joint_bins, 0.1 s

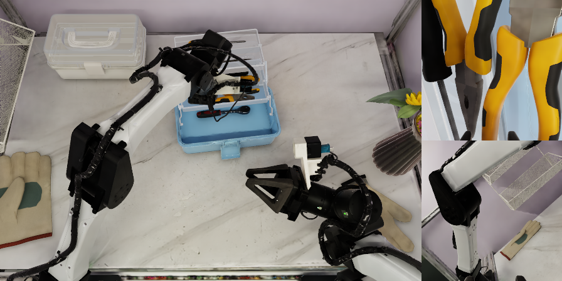R joints 22 63 8 71 -51 54, 193 -80 245, 26 95 18, 75 -8 -66, 30. L joints -34 136 126 -55 -9 64, 486 11 105, 44 -10 -89, -89 7 -45, 22. Camera 1 4 855, 41 0 -91, 0 -100 0

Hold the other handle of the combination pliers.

128 128 128 128 128 128 86 129 117 118 131 135 129 56
